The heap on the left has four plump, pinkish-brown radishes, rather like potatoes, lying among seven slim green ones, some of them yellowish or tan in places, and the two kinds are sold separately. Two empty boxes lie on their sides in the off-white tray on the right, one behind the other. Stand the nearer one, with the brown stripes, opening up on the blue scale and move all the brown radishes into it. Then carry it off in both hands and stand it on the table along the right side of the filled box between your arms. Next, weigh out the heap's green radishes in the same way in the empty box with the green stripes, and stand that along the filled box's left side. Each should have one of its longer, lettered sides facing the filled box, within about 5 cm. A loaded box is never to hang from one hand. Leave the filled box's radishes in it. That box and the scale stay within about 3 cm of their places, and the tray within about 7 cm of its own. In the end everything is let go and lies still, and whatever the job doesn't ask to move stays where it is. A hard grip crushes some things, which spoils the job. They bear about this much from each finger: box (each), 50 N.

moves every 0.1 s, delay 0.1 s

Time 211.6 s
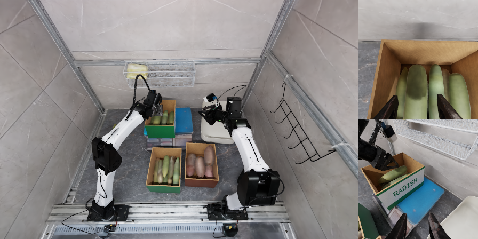C550 R526647389433537564569500573030 L461667412505570572600495498054

L450466491509498499500
L437493494499497501506
L430509496493497501506
L434515493490499501506
L439516487488501500500
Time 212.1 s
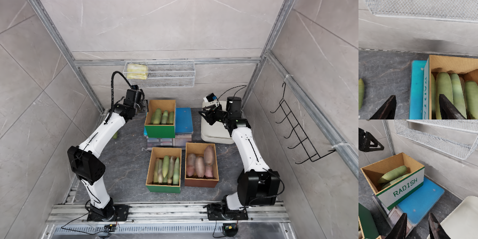C550 R526647389433537564569500573030 L435658410498564577600494508060

L441516484488502500500
L441518483488502500500
L443524483487502500505
L446530484486503499505
L451539485486503499500
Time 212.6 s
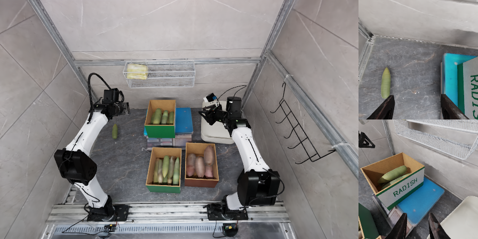C550 R526647389433537564569500573030 L409663407493573568599496515065

L455546486486503499500
L461557488486503499500
L466563492487503498500
L472570496488502498500
L476573499489502498500
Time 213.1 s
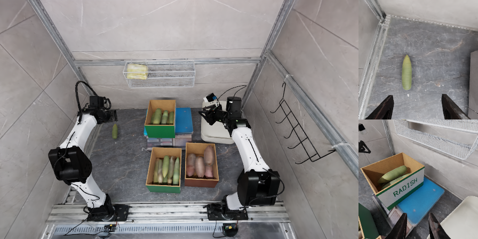C550 R526647389433537564569500573030 L388679402489582556598498521066

L483565501492503498500
L487556502494503498500
L491543503497503498500
L494535503497503498500
L499525501498503498500
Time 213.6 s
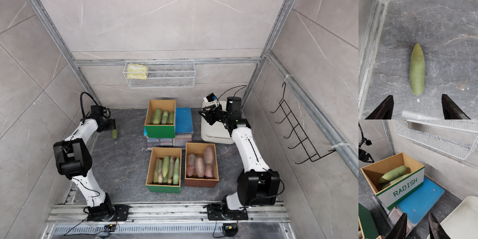C550 R526647389433537564569500573030 L379700401489587547597500523066

L502518500498503498500
L504514498498503498500
L504513498498503498500
L504513497497503498500
L504514496497503498500
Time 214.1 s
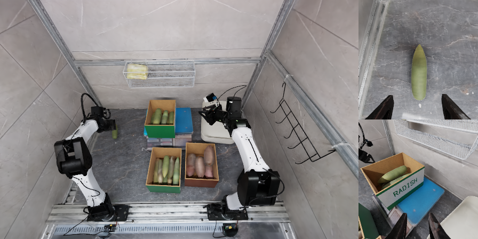C550 R526647389433537564569500573030 L379702402488587548597500523066

L504513497497503498500
L503510497497502498500
L501505499
hold
hold
